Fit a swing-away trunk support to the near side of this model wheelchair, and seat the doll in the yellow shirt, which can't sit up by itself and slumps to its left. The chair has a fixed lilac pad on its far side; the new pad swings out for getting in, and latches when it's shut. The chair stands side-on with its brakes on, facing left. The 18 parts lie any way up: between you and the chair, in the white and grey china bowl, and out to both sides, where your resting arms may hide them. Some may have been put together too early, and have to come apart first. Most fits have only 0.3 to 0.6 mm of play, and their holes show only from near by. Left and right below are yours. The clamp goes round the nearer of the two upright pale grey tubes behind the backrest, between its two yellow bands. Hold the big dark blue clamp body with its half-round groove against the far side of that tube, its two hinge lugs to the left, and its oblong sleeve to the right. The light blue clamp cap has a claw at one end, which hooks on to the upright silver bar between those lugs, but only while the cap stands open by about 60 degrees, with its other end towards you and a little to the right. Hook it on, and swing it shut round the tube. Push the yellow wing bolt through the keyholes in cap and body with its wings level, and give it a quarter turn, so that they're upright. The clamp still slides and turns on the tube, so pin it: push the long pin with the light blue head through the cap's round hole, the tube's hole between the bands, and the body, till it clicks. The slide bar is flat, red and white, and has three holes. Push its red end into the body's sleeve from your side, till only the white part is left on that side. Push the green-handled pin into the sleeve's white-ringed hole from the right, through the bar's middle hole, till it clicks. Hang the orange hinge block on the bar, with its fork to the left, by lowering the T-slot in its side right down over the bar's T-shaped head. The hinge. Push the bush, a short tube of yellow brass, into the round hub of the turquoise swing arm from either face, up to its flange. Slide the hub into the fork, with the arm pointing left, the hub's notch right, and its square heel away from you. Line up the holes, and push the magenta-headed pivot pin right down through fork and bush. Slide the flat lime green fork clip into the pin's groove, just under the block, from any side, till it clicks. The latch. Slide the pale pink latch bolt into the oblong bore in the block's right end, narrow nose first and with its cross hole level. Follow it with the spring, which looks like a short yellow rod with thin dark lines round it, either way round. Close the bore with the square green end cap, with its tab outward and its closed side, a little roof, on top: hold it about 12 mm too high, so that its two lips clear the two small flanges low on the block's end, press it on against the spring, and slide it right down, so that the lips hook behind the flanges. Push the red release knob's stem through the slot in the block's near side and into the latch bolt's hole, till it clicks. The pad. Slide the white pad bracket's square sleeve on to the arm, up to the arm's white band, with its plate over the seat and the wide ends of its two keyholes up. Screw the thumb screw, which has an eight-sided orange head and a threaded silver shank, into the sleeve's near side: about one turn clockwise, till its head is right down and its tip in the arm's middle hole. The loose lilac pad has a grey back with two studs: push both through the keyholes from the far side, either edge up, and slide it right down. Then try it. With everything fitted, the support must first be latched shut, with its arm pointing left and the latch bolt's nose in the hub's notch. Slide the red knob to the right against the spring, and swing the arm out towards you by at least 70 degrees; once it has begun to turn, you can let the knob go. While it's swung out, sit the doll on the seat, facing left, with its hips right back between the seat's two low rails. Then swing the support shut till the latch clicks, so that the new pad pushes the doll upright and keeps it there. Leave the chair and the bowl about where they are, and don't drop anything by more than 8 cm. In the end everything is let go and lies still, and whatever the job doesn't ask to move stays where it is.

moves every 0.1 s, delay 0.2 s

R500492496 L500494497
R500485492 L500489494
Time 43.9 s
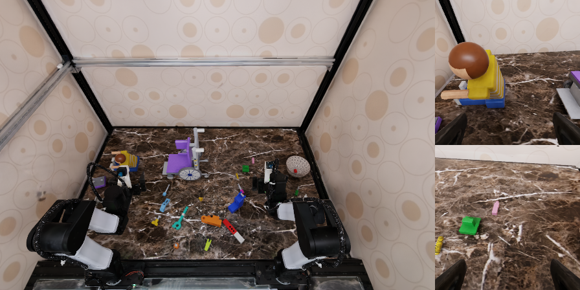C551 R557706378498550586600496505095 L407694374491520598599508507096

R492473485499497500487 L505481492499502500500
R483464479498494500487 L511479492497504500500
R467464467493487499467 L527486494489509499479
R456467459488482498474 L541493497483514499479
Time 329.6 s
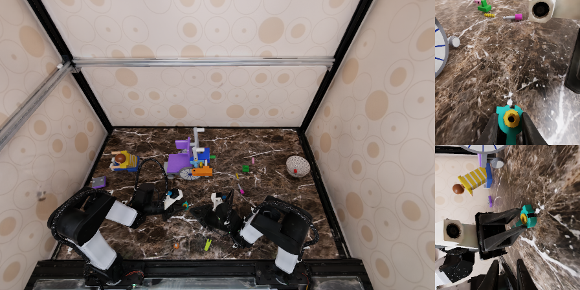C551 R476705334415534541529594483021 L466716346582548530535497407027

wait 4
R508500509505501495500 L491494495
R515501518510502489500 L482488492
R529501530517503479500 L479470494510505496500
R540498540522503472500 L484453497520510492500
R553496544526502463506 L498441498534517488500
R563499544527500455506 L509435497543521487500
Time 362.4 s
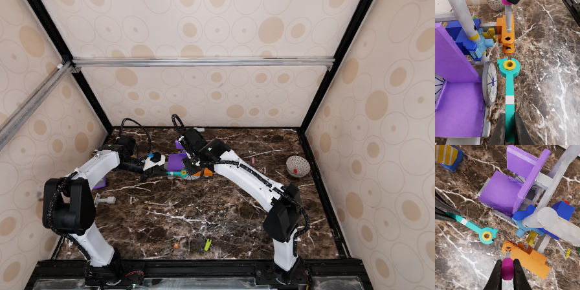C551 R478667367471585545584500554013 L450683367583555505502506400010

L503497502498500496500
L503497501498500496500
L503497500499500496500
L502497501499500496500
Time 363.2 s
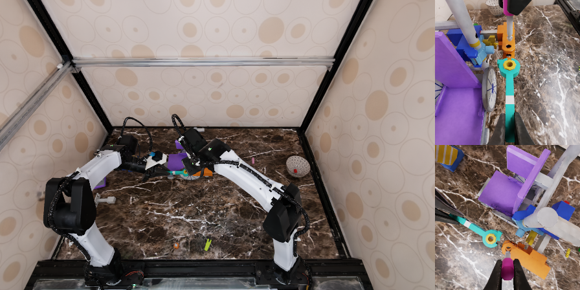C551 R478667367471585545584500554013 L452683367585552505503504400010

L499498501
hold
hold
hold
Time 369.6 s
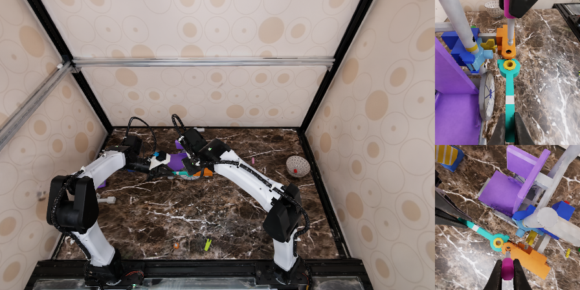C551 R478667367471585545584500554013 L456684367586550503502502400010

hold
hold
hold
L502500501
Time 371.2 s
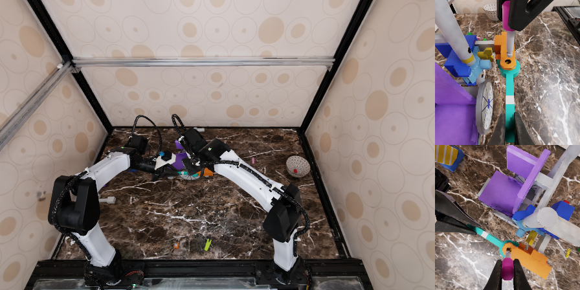C551 R478667367471585545584500554013 L461683367587550502502501400010

L499501502
L499501502
hold
hold
hold
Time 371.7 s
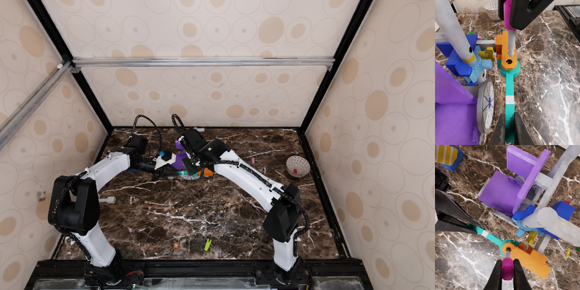C551 R478667367471585545584500554013 L461684368586550503502502400010

hold
R498502501499500498500
R496503501499499495500
R497505501499500495500
R499514500498500494500
R502521497497500493500
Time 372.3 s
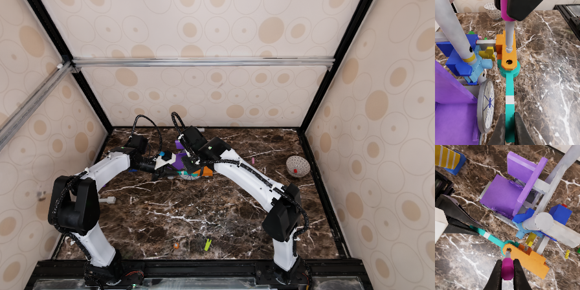C551 R477663368470583547584500554013 L461684368586550503502502400010

R502521497497500494500
R501522497497499494500
R501523497497499494500
R501522497498499495500
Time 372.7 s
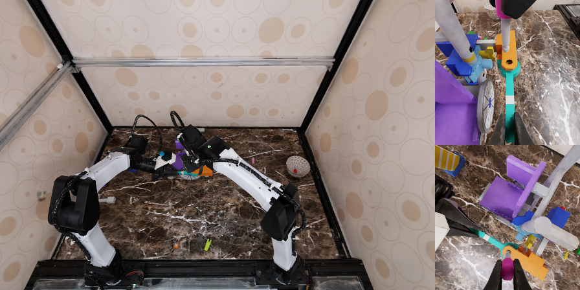C551 R477664368471584546584500554013 L461684368586550503502502400010

R500520498498499495500
R500517498498499496500
R499513499499499496500
R499513499499499496500
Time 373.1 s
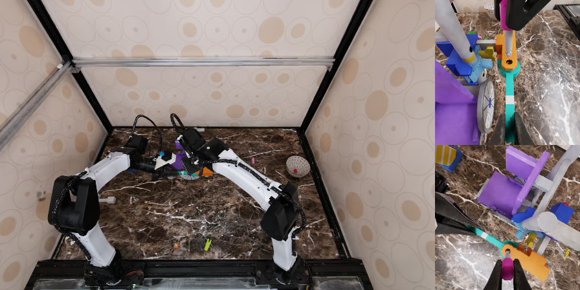C551 R477667368472585545584499554013 L461684368586551503502502400010

R499513499499499497500
R499511499
R500508500
R500502500
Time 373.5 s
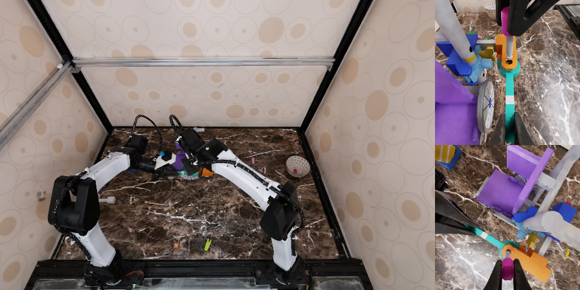C551 R477669367474586544584497555013 L461684368586551503502502400010

hold
hold
hold
R500500499
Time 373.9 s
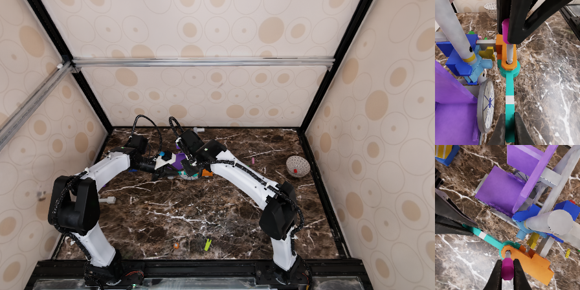C551 R477670367474586544584497555013 L461684368586551503502502400010

R499501499501501500500
R499501499
hold
R500499499
R500499499
hold
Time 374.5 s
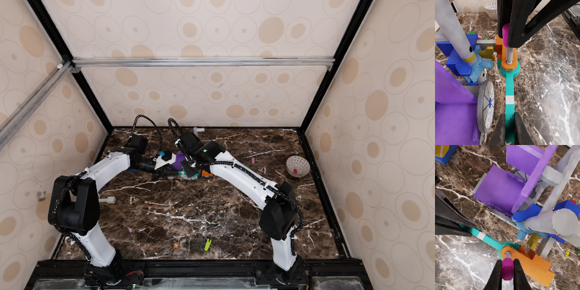C551 R477671368476586545584495554013 L461684368586551503502502400010

R499498499
R499497499
R500497498
R500497499
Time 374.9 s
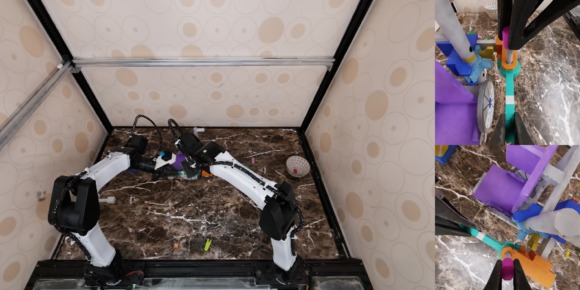C551 R477672368476586545584495554013 L461684368586551503502502400010

R500497499
R499496499
R499496499
R500496499
R500496499
R499496499
R499496499
R500496499
R500496499
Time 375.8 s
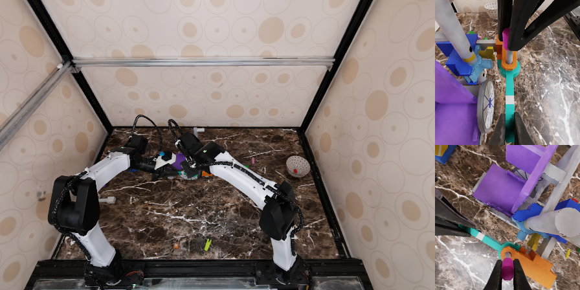C551 R477672368476586545584495554013 L461684368586551503502502400010

R500496499
R500496499
R500497499
R500497500
hold
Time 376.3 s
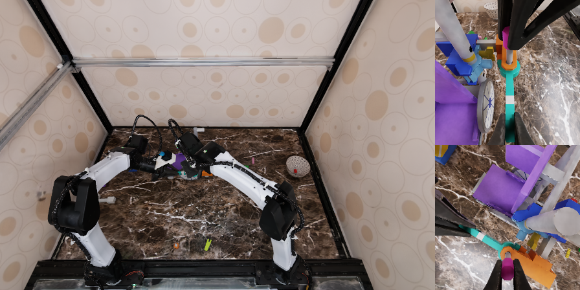C551 R477672368476586545584496554013 L461684368586551503502502400010

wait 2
R501502501
R502504502
R502507502
R502509502
R502511502
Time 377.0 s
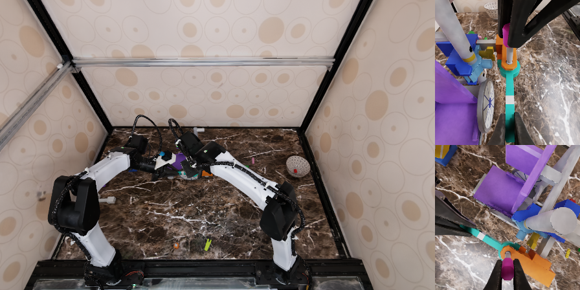C551 R477671368475586546584496554013 L461684368586551503502502400010

R502512502
R502513502
R502513502
R502516503
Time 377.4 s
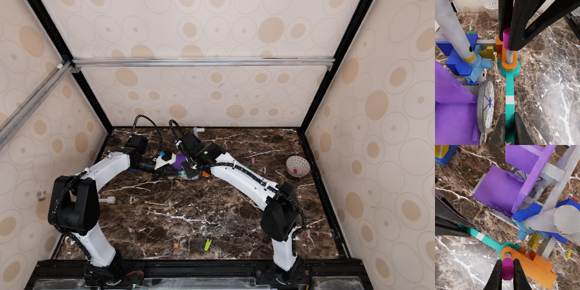C551 R477672367475585546584496554013 L461684368586551503502502400010

R502518503
R501520503
R501522503
R501524503498501498500
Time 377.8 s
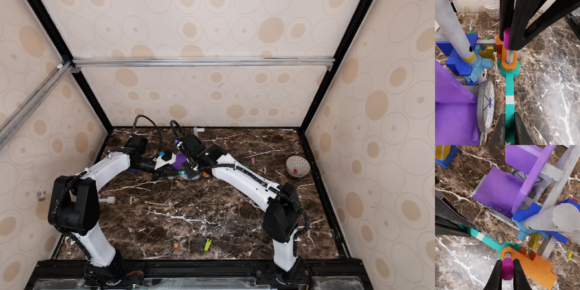C551 R477672367474584547584497554013 L461684368586551503502502400010

R500500500500500500500
hold
hold
hold
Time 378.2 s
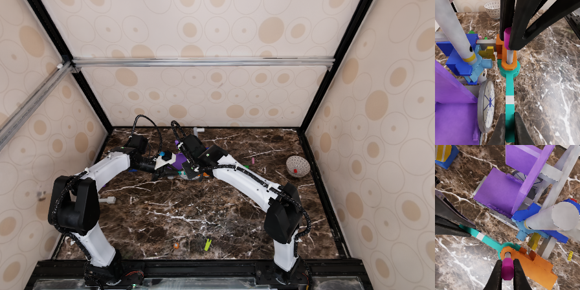C551 R477672367473584548584497554013 L461684368586551503502503400010

R502502503498501498500
R503504507497503496500
R501506505497502497500
R499513504496501497500
R501522499495500496500
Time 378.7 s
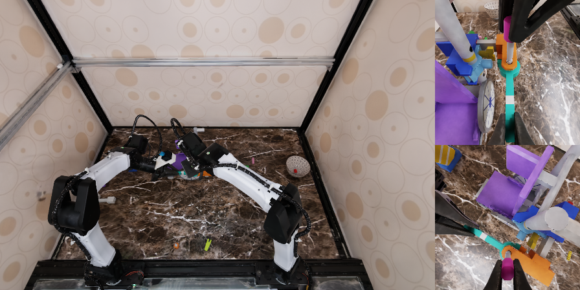C551 R477669368472583548584498554013 L461684368586551503502502400010

R500522498494500496500
R502522498495500495500
R504523497494500494500
R506522499495501494500
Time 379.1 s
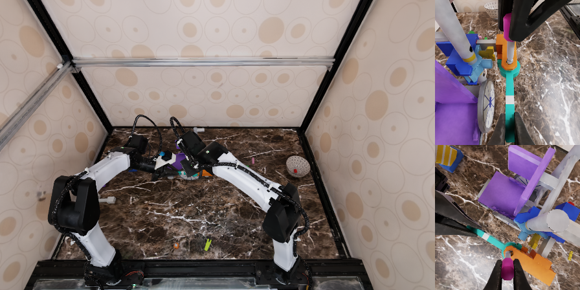C551 R476669367471584546584499554013 L461684368586551503502503400010

R508522501496502493500
R508520505498502494500
R508519507498503494500
R506518508499503495500
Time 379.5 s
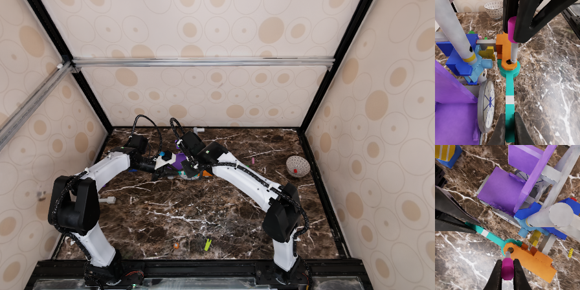C551 R477670366472585545584499554013 L461684368586551503502503400010

R504517509500502496500
R502516507500502497500
R501516506
R501518507500501497500
R502520507500501497500
R502520506499501497500
R503520506499501497500
R504519504499501496500
R505520504499501496500
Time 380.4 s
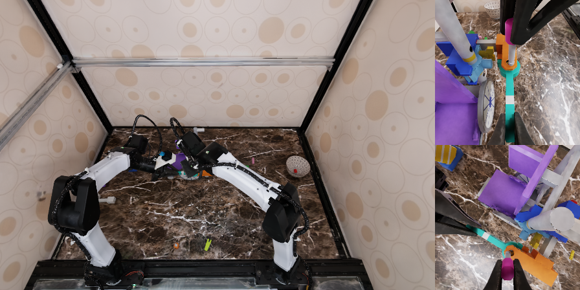C551 R476670367471584546584499554013 L461684368586551503502503400010

R505520504498501495500
R506520503498501495500
R506519502498501495500
R506519501497501495500
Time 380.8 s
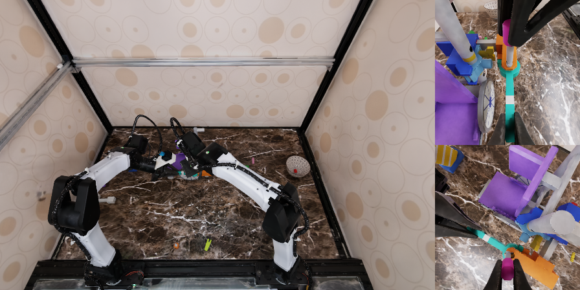C551 R476670368471583547584500554013 L461684368586551503502503400010

R506518499497501495500
R506518498496501494500
R506519498496501494500
R507519498496500494500
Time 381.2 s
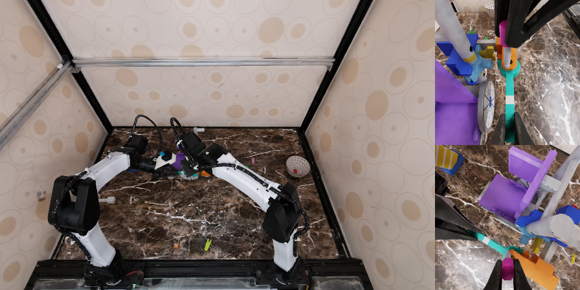C551 R475670368470583548585500553013 L461684368586551503502503400010

R507519498496501494500
R508515499498501497500
R509511501500501500500
R509508501502501503500
R510504503503501504500
R507504502501501503500
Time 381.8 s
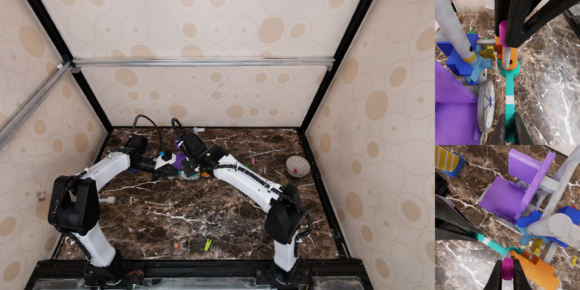C551 R475670368468581550585501553013 L461684368586551503502503400010

R504504502500500502500
R502505499498499500500
R502507496497499499500
R504509494496499498500
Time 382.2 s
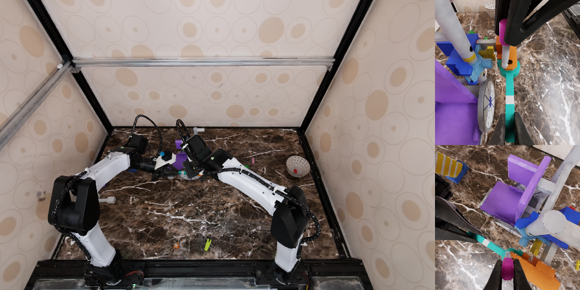C551 R476670368464577552585503553013 L461684368586551503502503400010

R506511493495499497500
R508512494495500496500
R511513496495501494500
R512512498496501494500
R512511499497501495500
R510510500497501496500
R509509501497501496500
R507508500498501497500
R505507499498500498500
R505509499
R505510499
R506510499498500498500
R506510499497500498500
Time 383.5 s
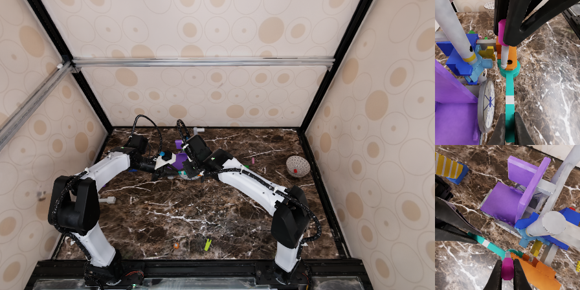C551 R476670369464577553585503553013 L461684368586551503502502400010

R506509498497500497500
R506507497497500497500
R505506497497500497500
R505506497497500498500
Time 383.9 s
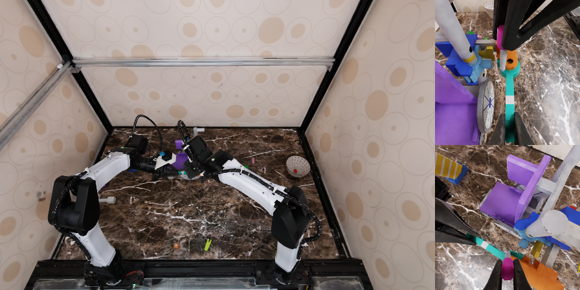C551 R476671369464577553585504553013 L461684368586551503502502400010

R505505497498500498500
R504505498498500498500
R504504498
R503504498
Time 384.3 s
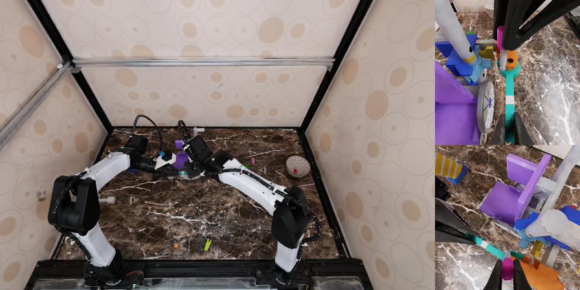C551 R476671369463577552585504553013 L461684368586551503502502400010

R503504498
R503504498
R503504498
R503503498
R503503498
R503503498
R503503498
R502502499
R502502499
R502502499
R502502499
R502502499
R502502499
R501501500
R500500500
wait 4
L502501498501498499500
L505501496501495498500
L505502495501493498500
L504500498501494500500
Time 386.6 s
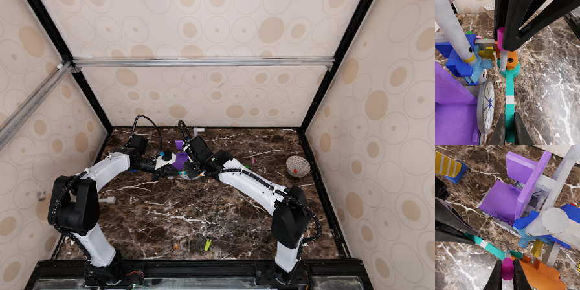C551 R476672369464577552585504553013 L461684367587549505504504400010

L502500502501496501500
L501499504
L500499504
L500500504
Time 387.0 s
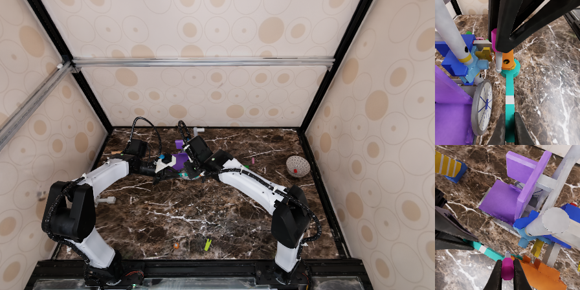C551 R476672369464578552585504553013 L462684366587548508507502400010

L500500503
L500500502
hold
hold
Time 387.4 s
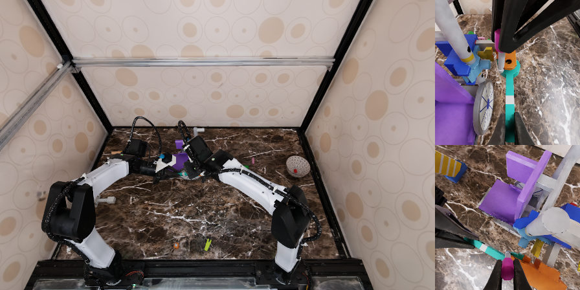C551 R476672369464578552585504553013 L462684366587549509508503400010

hold
hold
hold
L501501500
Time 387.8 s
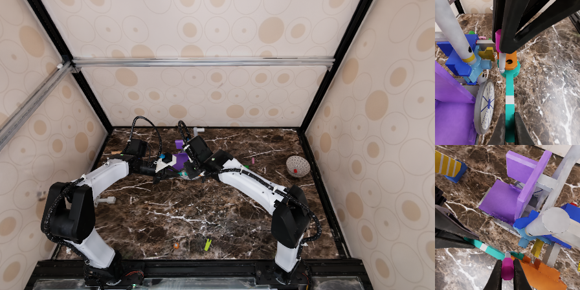C551 R476672369464578552585504553013 L462684366587549510509504400010

L502501500500500500500
L502501500
hold
hold
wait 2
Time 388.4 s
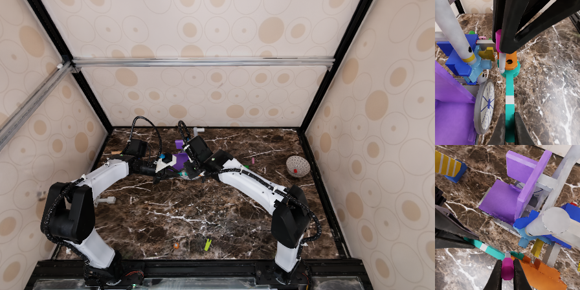C551 R477672369464578552585504553013 L462684366587549510509503400010

hold
hold
hold
R500498500
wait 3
R501500499502497502500
R503502498504495503500
R504503497506492505500
R505504496507491505500
R504506497504493503500
R504508497502496500500
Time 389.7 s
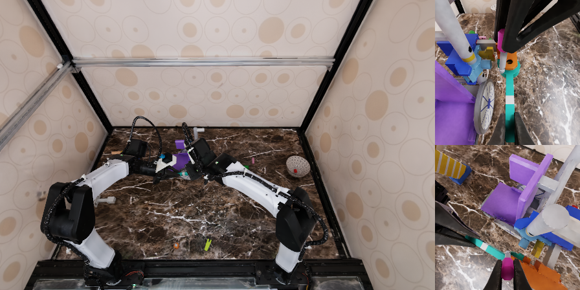C551 R477672368458574553582505557013 L462684366586549510509503400010

R503510498
R500500500500500500500
hold
R500499500
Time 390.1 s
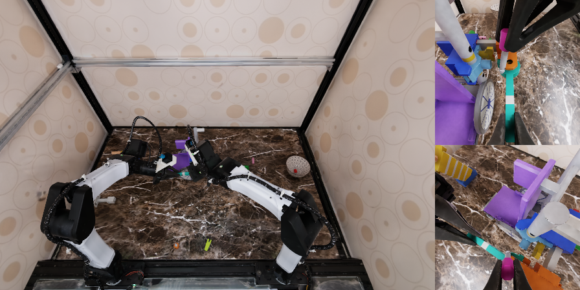C551 R477672368454570554579505561013 L462684366586549510509503400010

hold
R500501500502500500500
R501502499505501501500
R499502498504500502500
R497502497503499502500
R497504496
R497505494500498499500
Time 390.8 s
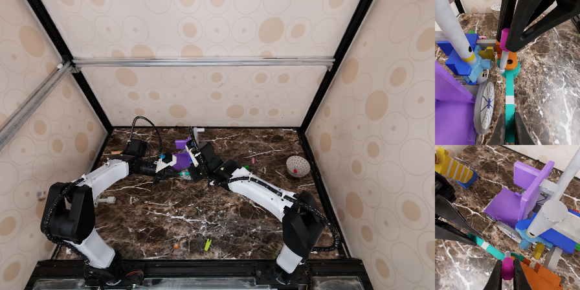C551 R477672368453568556579505561013 L462684366586549510509503400010

R499507494499499498500
R500510493498499497500
R502510494498500497500
R505511496498500496500
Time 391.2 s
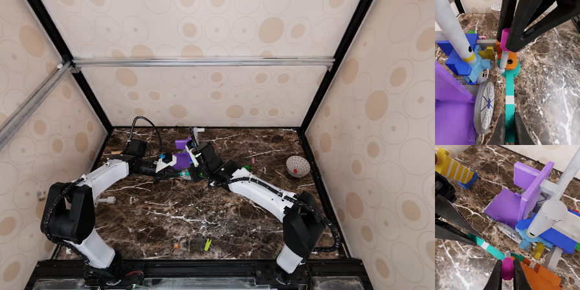C551 R477672368453568556579505561013 L462684366586549510509503401010

R505510497499501496500
R506509499500502496500
R504508499500501497500
R503507500
R500505498501500498500
R498504498501500500500
R498506498
R499508499
R499507499
R500507499
R500507499
R500507499
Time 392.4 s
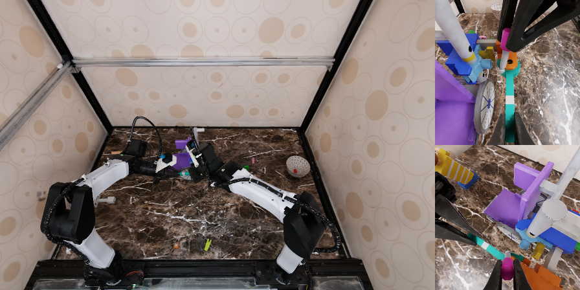C551 R478672368452567557579505561013 L462684366586549510509503401010

R499507499
R499507499
R499507499
R499507499
R500506500501501499500
R501504501502501500500
R503507499503502498500
R504509498503503495500
R502511496501501493500
R502513494498498492500
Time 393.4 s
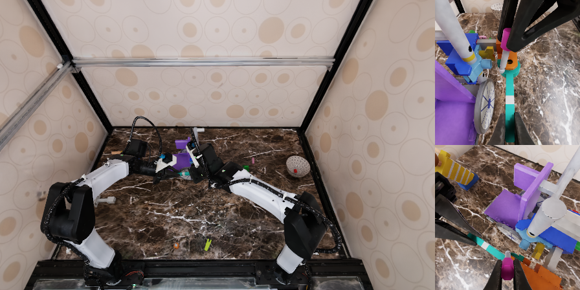C551 R478672368452566558579505561013 L462684366586550510509504401010

R499513494495498494500
R497512493493498496500
R497511494494499499500
R496509494495500502500
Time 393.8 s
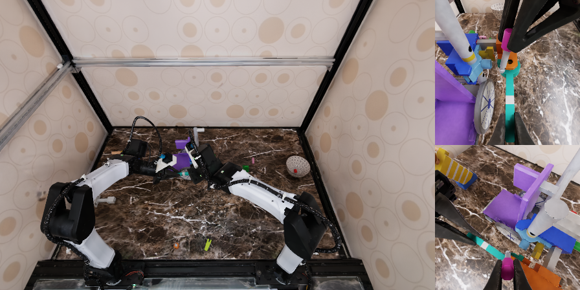C551 R477672368454567558579502561013 L462684366586550510509504401010

R497508496498499502500
R499507497500498502500
R501508498501499500500
R502509499501501497500
